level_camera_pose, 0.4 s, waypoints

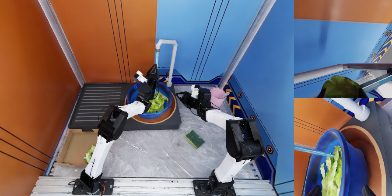R 209 691 598, -57 36 74, 58 82 4, 51. L 51 528 686, 24 -46 86, -22 -88 -41, 37. Camera 860, 0 76 65, 100 0 0
R552673400443536574558582504051 L513632422524454586478412459037

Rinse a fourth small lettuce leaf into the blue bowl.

R552673400443537574558582504051 L512625421510438578445431452035
